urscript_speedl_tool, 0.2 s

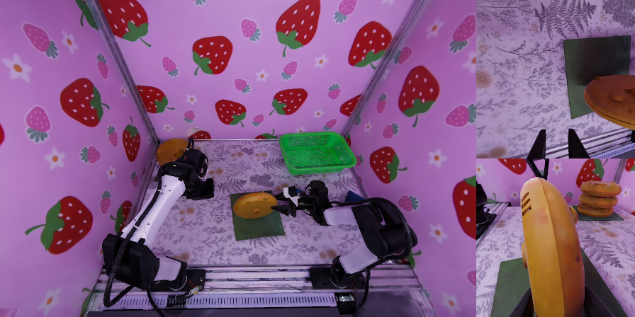R 154 754 384, -98 17 12, 12 -2 99, 44. L -116 687 383, 29 94 20, 96 -29 0, 20. Camera 874, 0 77 64, 100 0 0

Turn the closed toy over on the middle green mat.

speedl(in_tool([0.000, 0.000, 0.000, -0.01, 0.01, -1.73]), a=5) # right
rq_move(255) # right
speedl(in_tool([0.000, 0.000, 0.000, 0.00, 0.00, 0.00]), a=5) # left
rq_move(201) # left
